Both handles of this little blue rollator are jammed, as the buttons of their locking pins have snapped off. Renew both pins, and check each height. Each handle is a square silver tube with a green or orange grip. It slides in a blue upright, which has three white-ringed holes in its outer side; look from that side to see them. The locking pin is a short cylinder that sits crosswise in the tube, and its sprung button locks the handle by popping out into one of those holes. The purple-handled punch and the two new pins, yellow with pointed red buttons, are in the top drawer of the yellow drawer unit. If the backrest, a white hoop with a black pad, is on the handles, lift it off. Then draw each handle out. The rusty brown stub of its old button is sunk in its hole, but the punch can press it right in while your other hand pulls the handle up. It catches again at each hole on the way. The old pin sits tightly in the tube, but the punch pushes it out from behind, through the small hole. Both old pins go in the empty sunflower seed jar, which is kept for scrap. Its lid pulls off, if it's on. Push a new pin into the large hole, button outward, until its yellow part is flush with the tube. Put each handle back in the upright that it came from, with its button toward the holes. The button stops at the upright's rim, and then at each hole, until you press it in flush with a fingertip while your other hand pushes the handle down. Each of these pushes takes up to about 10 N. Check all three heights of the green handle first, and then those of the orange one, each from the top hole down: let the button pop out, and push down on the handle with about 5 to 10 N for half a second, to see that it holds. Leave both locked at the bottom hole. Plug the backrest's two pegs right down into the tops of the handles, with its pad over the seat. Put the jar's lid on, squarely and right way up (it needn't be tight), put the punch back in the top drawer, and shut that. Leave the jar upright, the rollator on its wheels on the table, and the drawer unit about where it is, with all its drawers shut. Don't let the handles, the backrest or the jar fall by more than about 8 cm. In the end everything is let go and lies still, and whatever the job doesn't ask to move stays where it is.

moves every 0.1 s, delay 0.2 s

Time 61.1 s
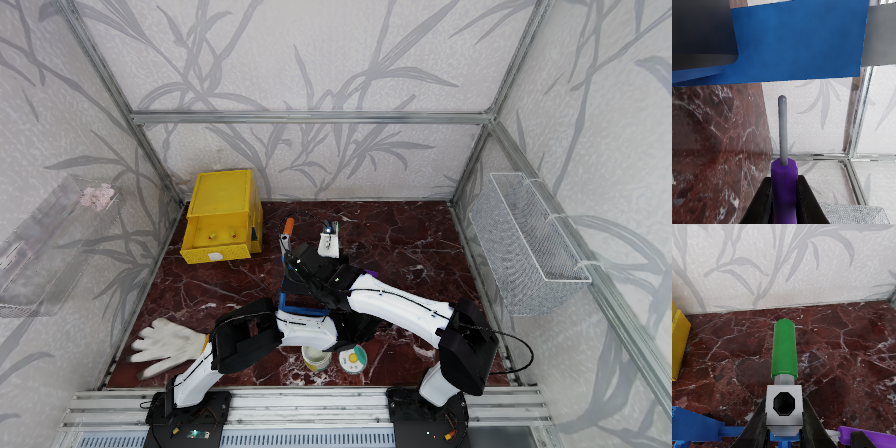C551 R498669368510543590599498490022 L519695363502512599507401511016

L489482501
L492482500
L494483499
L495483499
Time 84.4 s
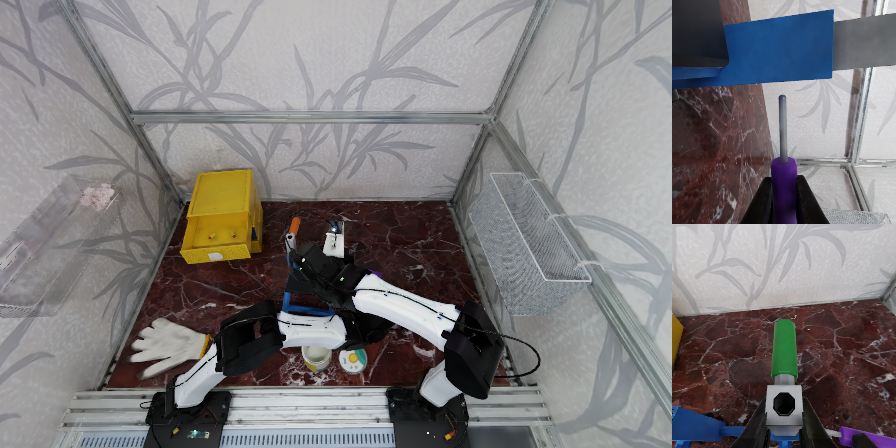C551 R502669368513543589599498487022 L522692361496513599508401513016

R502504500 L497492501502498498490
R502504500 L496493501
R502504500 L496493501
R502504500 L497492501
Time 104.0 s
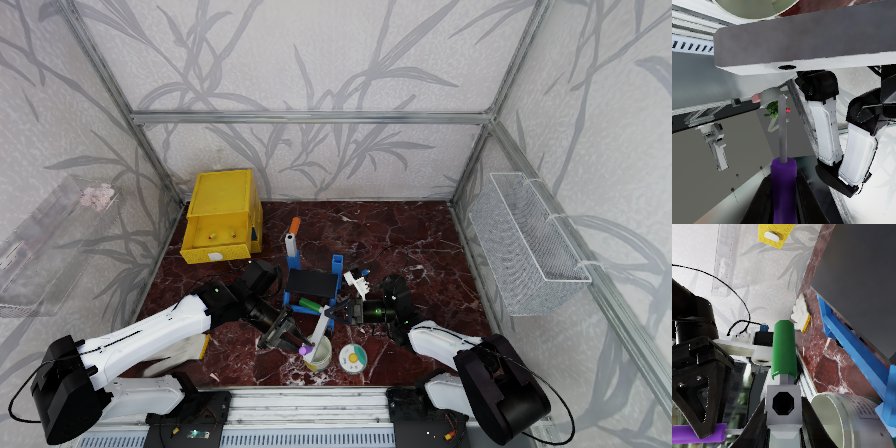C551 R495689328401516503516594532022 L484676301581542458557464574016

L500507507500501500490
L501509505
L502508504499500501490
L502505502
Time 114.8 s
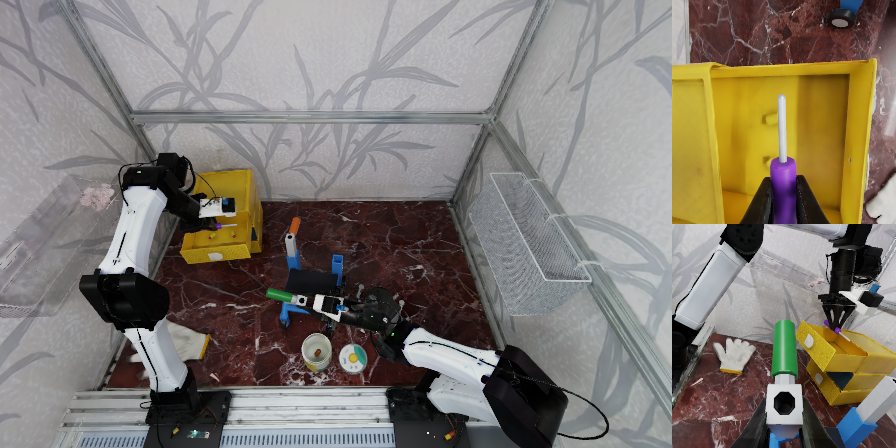C551 R479665326402498522521465591022 L414668384526593524513521403016

R503498503502504501490 L493509500496500504490
R503498503501504501490 L494509500496500504490
R502498503501503501490 L494510499495499504490
R502497502 L494509498495499504490
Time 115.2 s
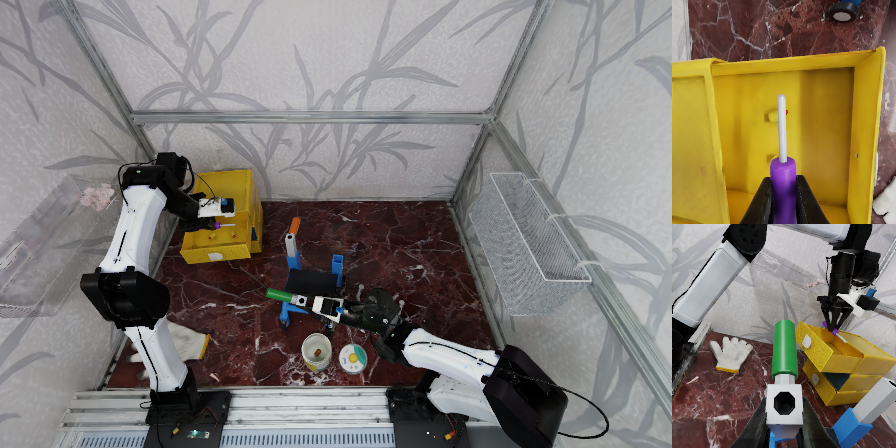C551 R479666326403498523522462590022 L413668385526594524511522403016

R501497501 L495508498496499503490
L497506497497499502490
L498502498
L499501498
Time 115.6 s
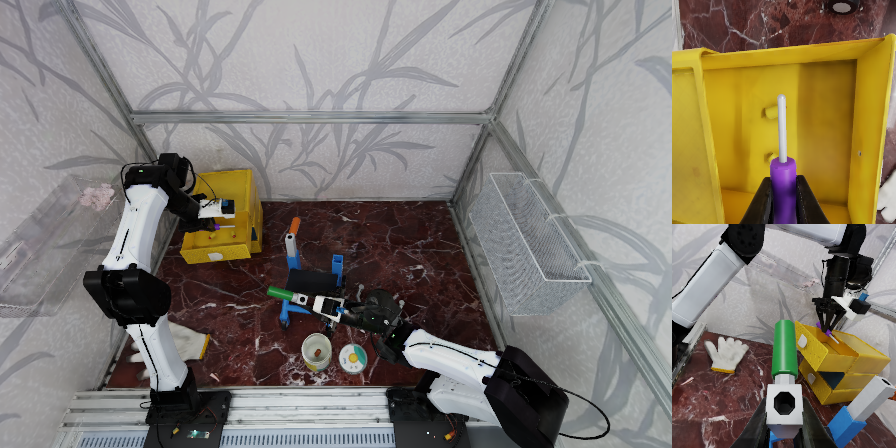C551 R480665327403497525524462589022 L412670385523595522511520403016

hold
hold
hold
hold
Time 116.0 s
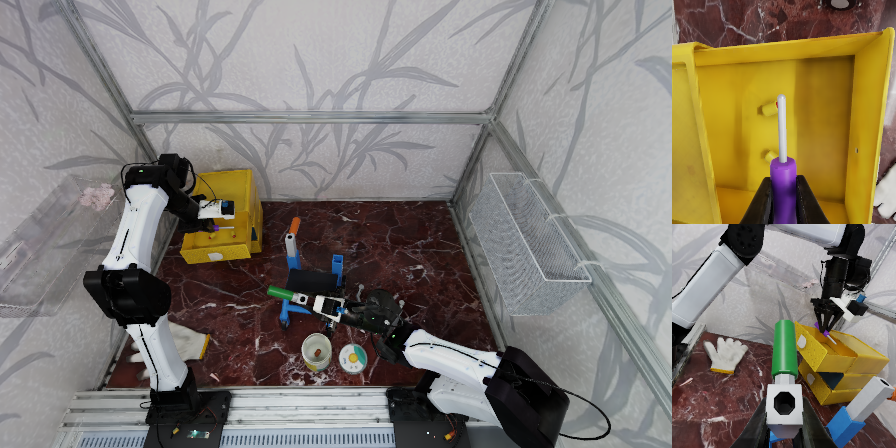C551 R480665327403497525525462589022 L411670384522595521511519402016

R499501499506501499490 L501515497495500499490
R497501499512503497490 L502530493490499498490
R497501498513503497490 L502534492488499498490
R497501499517505496490 L502537492488499497490
R497502500520506495490 L502534493489499497490
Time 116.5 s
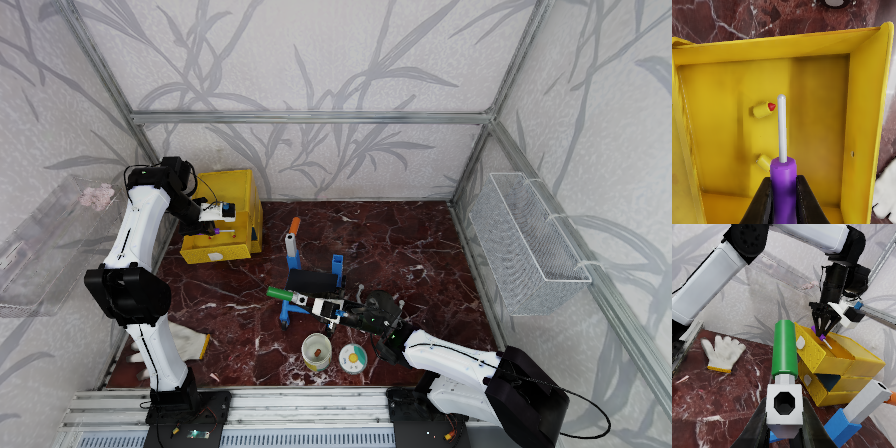C551 R479665326403497526525456586022 L411674383522596516511513402016

R496502500523507493490 L502529493490499497490
R496502501525508493490 L502524495492499497490
R496503501525508492490 L503516497495499498490
R496505501525508491490 L503509497497499498490
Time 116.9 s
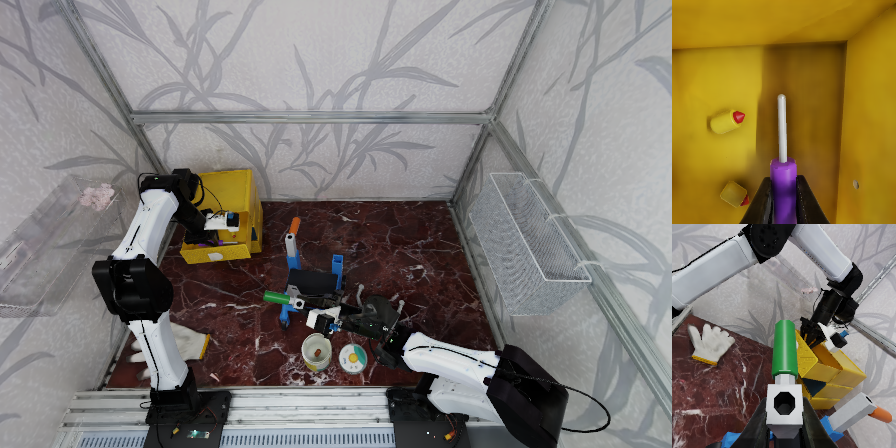C551 R478665325404496528525439575022 L411685381523597505511502401016

R496507501525508490490 L503504499499499498509
R496508501525508490490 L503503499
R496509500525508489490 L503503498498499498514
R496509499525508489490 L503503498498499498513
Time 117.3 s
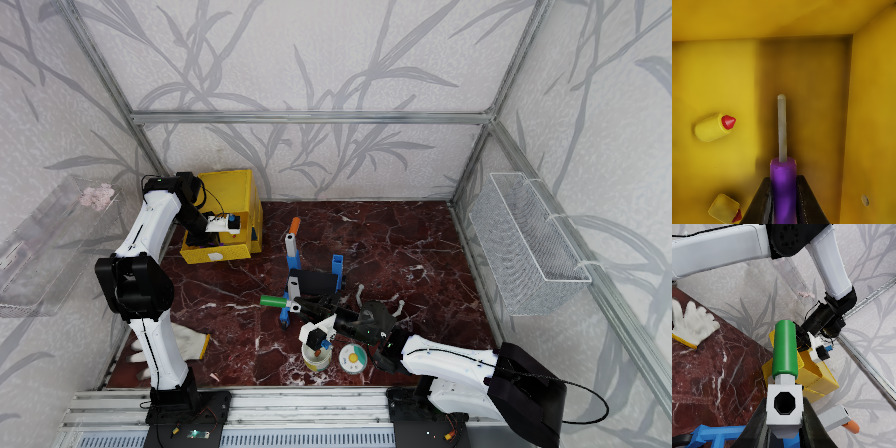C551 R476665323405496532523421556022 L411687380523597503511500401016

R496509499525508489490 L502495500501499498508
R497511499525508489490 L502489502503499499500
R497512499525507488490 L501482504506499500500
R498511499525507488490 L500476506508498500500
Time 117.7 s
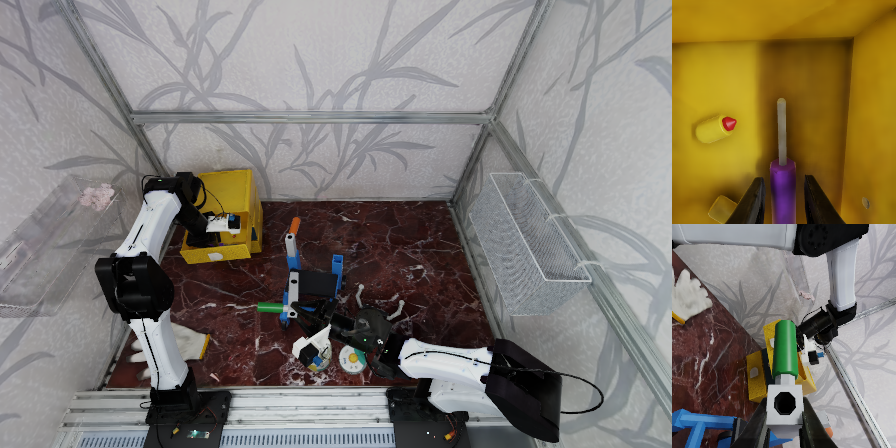C551 R475668321407497536516408534022 L411687380524597503512500401028

R498510497524506488490 L501476509508490501500
R498510496523506489490 L502477511507482501500
R498508498515504492490 L503479511507477501500
R499506500508502496490 L503479512507474502500
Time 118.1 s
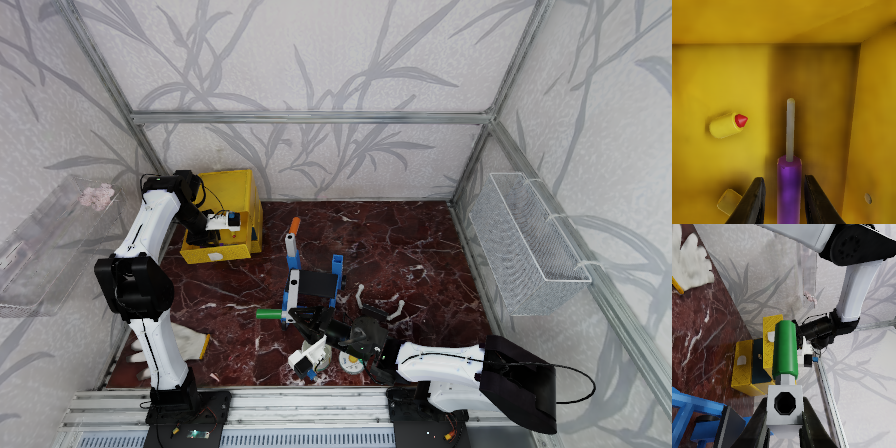C551 R474671319408499539506401511022 L411686382524597505517501402028

R500502502503502498490 L503479511507473502500
R500502502 L504482510506473502500
R499502501 L504485509505473502500
R499502501 L503486509505472502500
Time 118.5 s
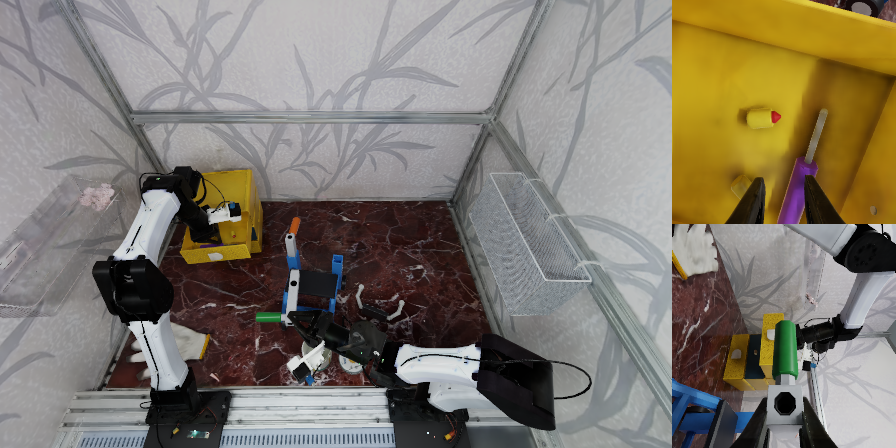C551 R474672319409500541501400502022 L412683385522597513541503409028

R499502501 L503485509506472502500
R499502500 L502484508506472502500
L502483508507471502500
L502483509508471502500
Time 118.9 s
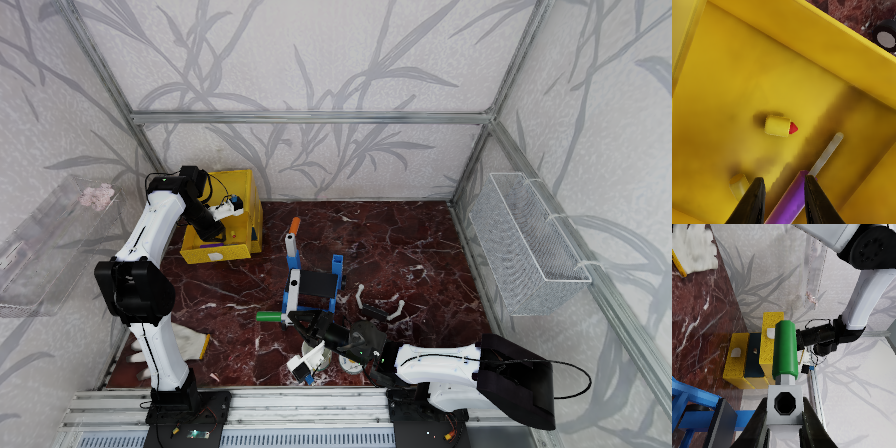C551 R474673319409500542501400502022 L413683386517597517563503423028

L502484508508471501500
L501484509508472501500
L501484509509471501500
L501484509509471501500
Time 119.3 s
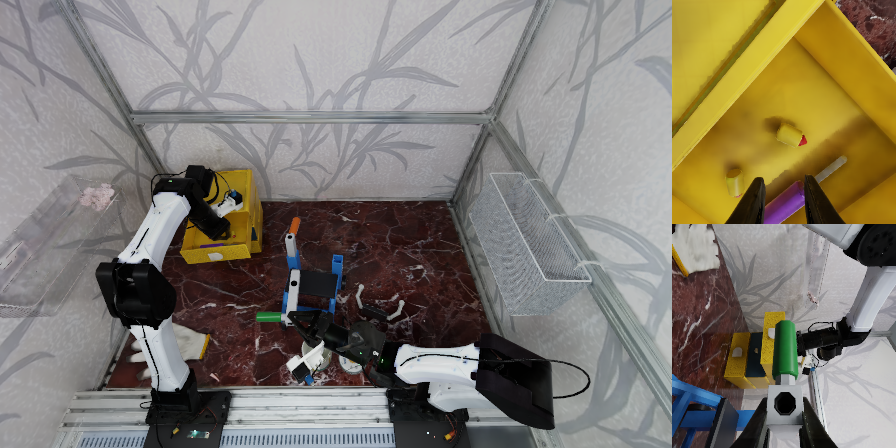C551 R474673319409500542500400502022 L414683387511597522581504442028

L501484508510471501500
L501483509511472501500
L500483509511472501500
L499483509511471501500
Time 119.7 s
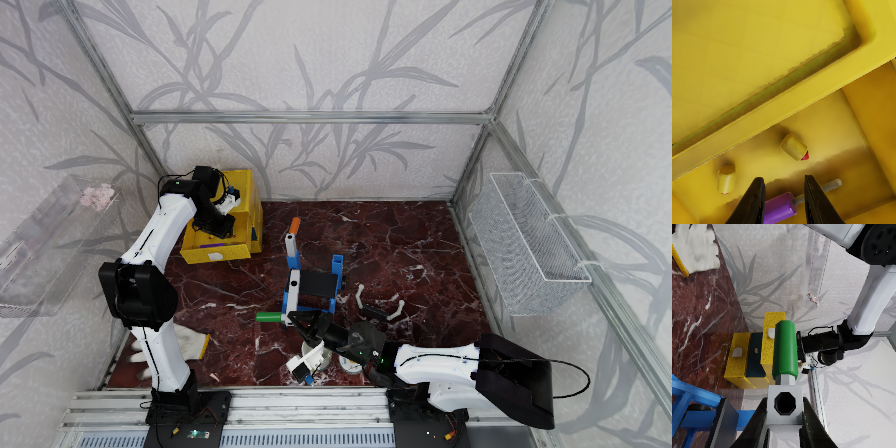C551 R474673319409500542500400502022 L416683388505597526594504466028

L499483509512471500500
L499484507512471500500
L499484507512471500500
L499483507513471500500
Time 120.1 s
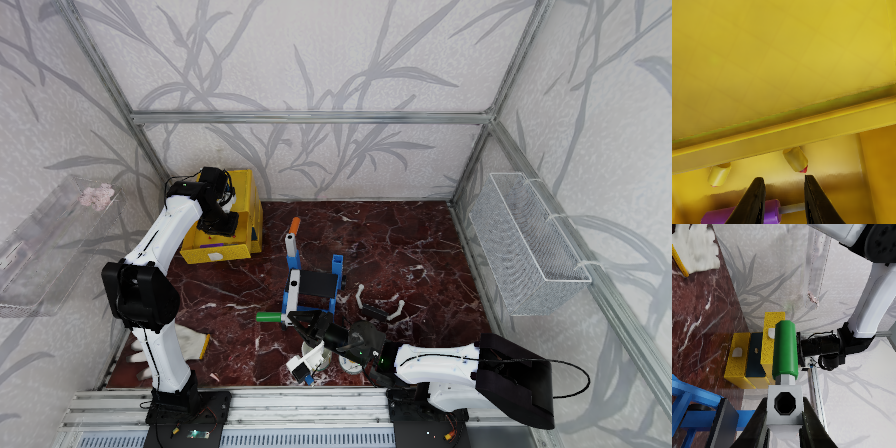C551 R474673319409500542500400502022 L417684389498596529600504492028

L498484507513471500500
L498485506513471501500
L498485506513473501500
L499485506513474501500
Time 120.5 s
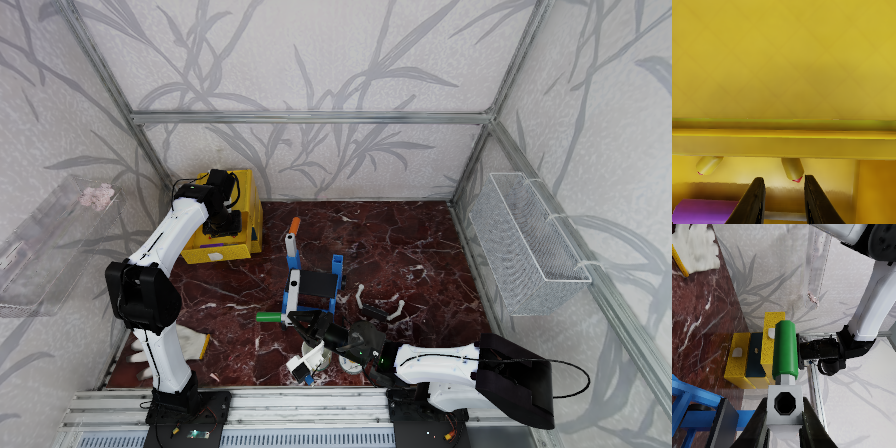C551 R474673319409500542500400502022 L418685390491594532598503518028

L497485505512482502500
L496484505510488502500
L495483504509493503500
L496481504508496503500
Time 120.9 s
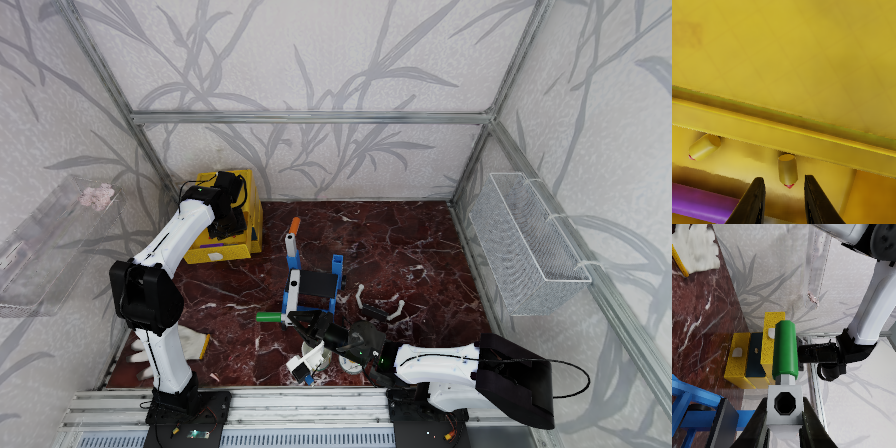C551 R474673319409500542500400502022 L419685390485593534592501539028

L496482504508498503500
L497482504507498504500
L497484503507499503500
L499489503504500502500
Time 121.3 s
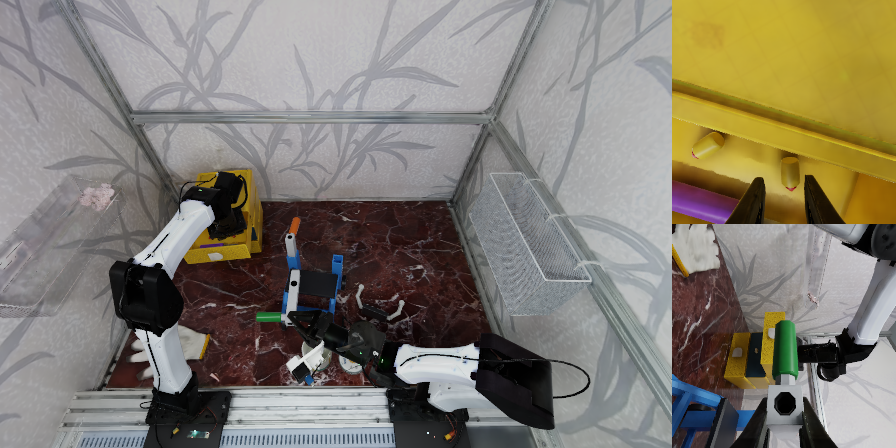C551 R474673319409500542500400502022 L418684390483592536591500542028

L499494502
hold
hold
hold
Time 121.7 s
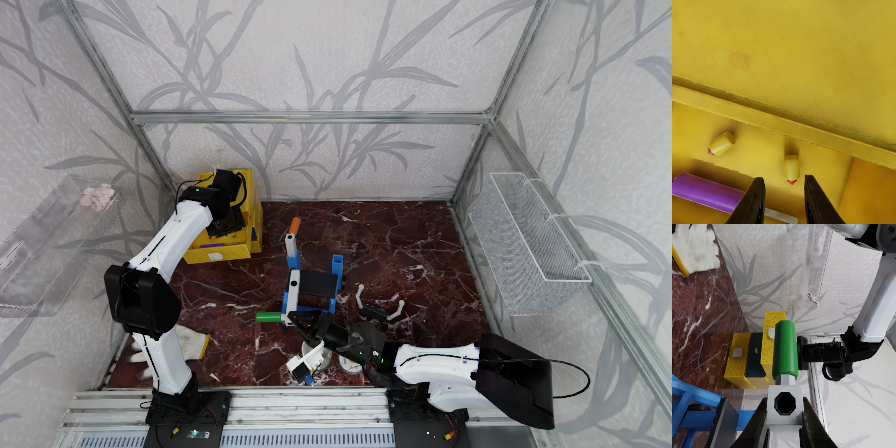C551 R474673319409500542500400502022 L417681391481590540590500543028

hold
L503505500498500499500
L504510500496501498500
L506514499495501497500
L508519499493501496500
L507522498492501496500
L506523497491501496500
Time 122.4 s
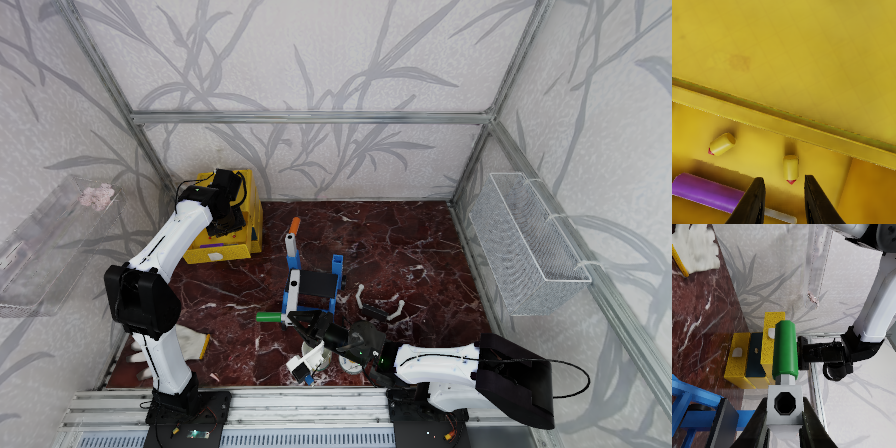C551 R474673319409500542500400502022 L418681391481590540590499543028

L505522495492500496500
L505520495492500496500
L504518496494500497500
L503517496494500498500
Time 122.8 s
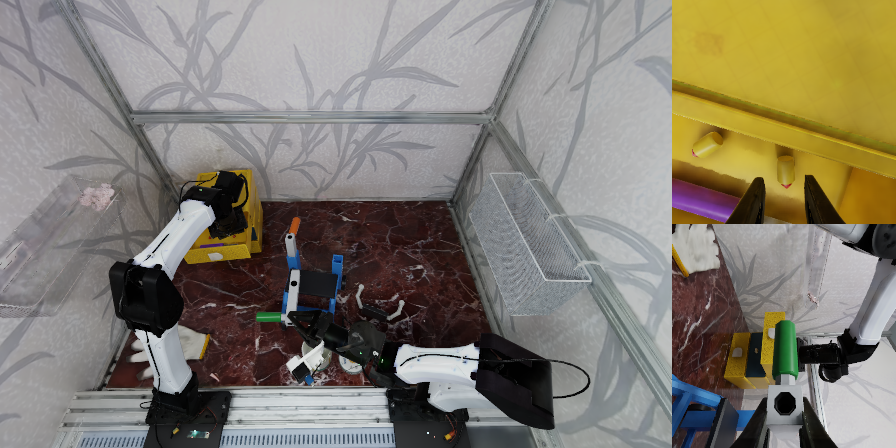C551 R474673319409500542500400502022 L419684391484592537591499542028

L502516497494500498494
L502516497494500498494
L502515497495500498500
L502514497495500498500
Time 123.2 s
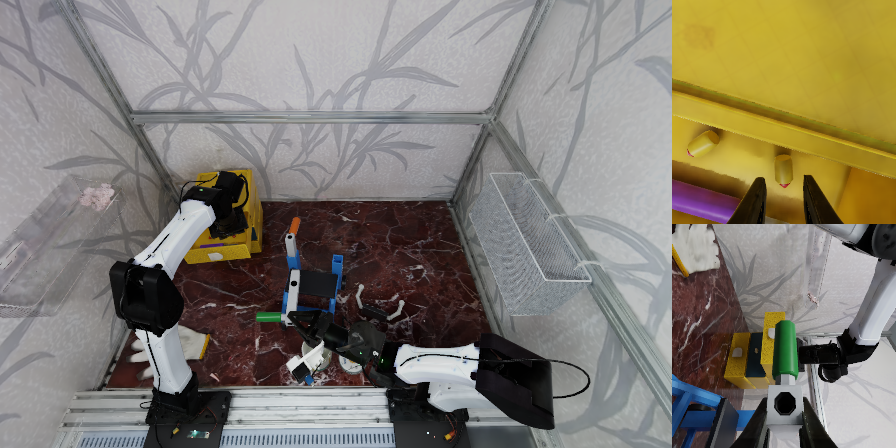C551 R474673319409500542500400502022 L419685390485592536591499542025

L502512497496500499500
L501509497496500499500
L500506497498500500494
L500505497498500500494
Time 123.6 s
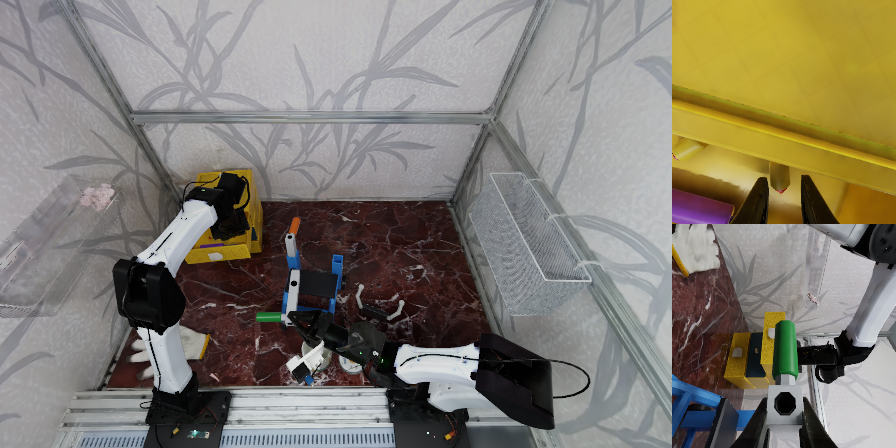C551 R474673319409500542500400502022 L420687390486593533591499541024

L500504498499499500490
L500501499500499500493
hold
hold
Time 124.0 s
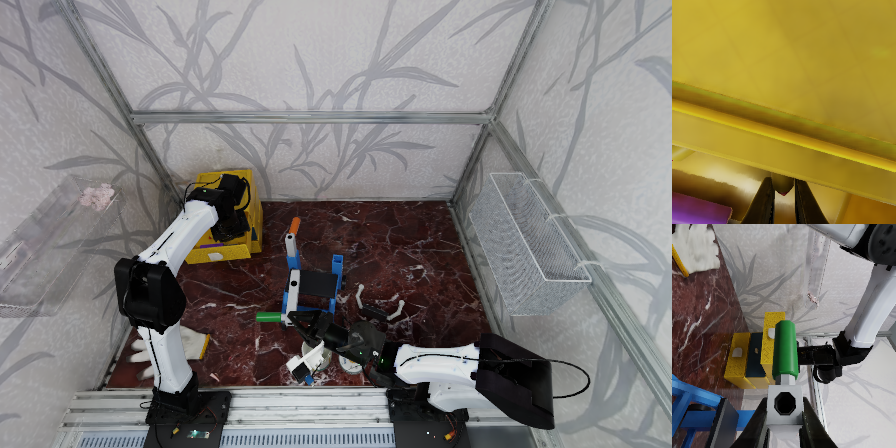C551 R474673319409500542500400502022 L420688390486594532591499542015

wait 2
L499500500500500500495
L498499500500500501504
L497489503504500503500
L495479506507500505500
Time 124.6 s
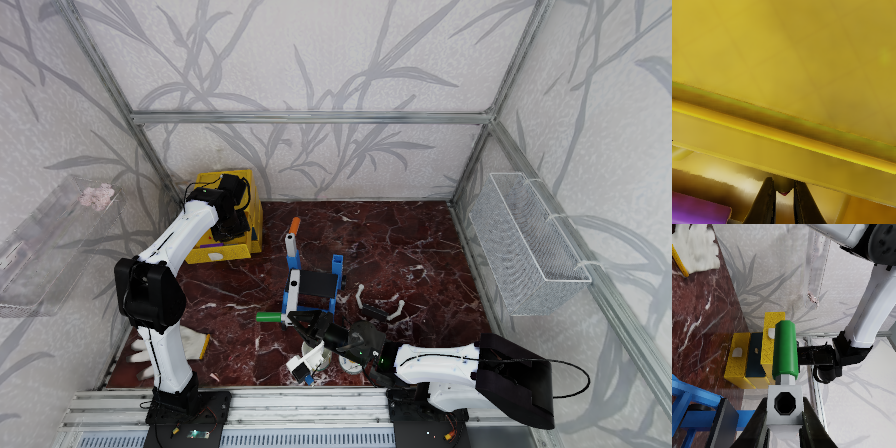C551 R474673319409500542500400502022 L420688390486594532591499542013

L493465510512500506500
L492451514517500507500
L501444506517497498500
L509440497517494488500
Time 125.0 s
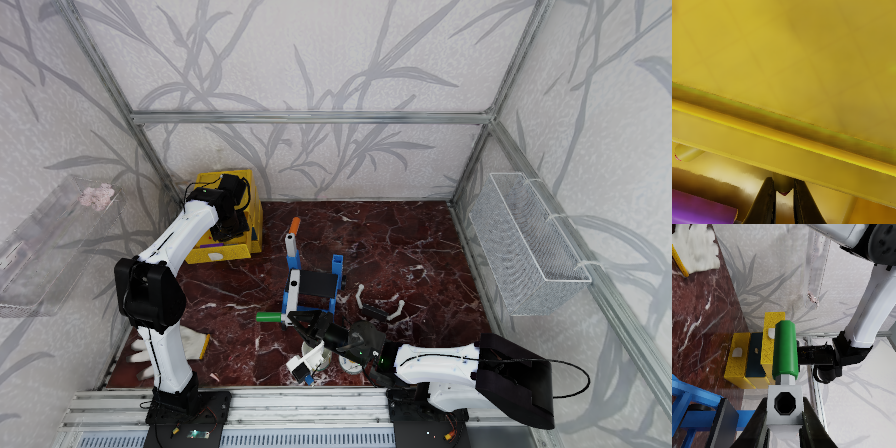C551 R474673319409500542500400502022 L419688390483593533590502543013

L516443487514492481500
L521449480510492476500
L526460477505492475500
L530468475502493474500
